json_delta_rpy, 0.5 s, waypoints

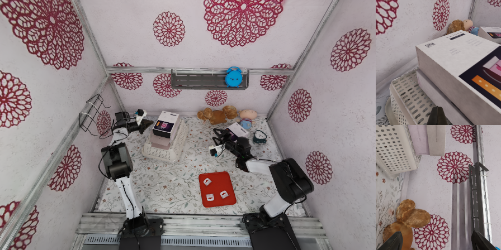R 418 -100 206, 78 63 -7, 5 6 100, 73. L 550 289 187, 48 -83 -27, -86 -50 2, 0. Camera -119 87 937, 65 -3 -76, -5 -100 0

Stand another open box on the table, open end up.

{"right": {"position": {"x": 38.0, "y": 127.3, "z": 32.6}, "rotation": {"roll": 1.8, "pitch": -0.2, "yaw": 12.6}}, "left": {"position": {"x": -0.1, "y": -0.1, "z": 0.1}}}
